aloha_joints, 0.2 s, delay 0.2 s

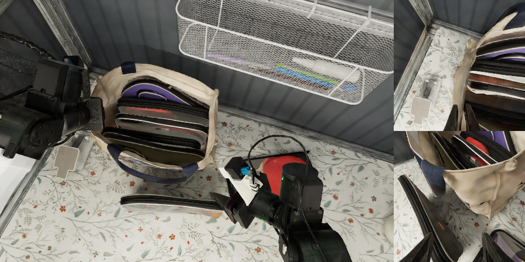R joints 22 118 103 -33 -40 -29, 455 -10 209, 24 79 -57, 93 -36 -11, 59. L joints -1 120 127 -64 -12 -18, 518 336 247, 53 21 -82, 35 -94 -1, 8. Camera 322 24 779, 39 10 -92, 31 -95 3
[-0.016, 2.091, 2.217, -1.120, -0.216, -0.306, 0.09, 0.382, 2.055, 1.800, -0.584, -0.694, -0.501, 0.65]

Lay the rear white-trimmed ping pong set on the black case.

[-0.016, 2.091, 2.217, -1.120, -0.216, -0.306, 0.00, 0.448, 2.252, 2.184, -1.080, -0.744, -0.906, 0.65]
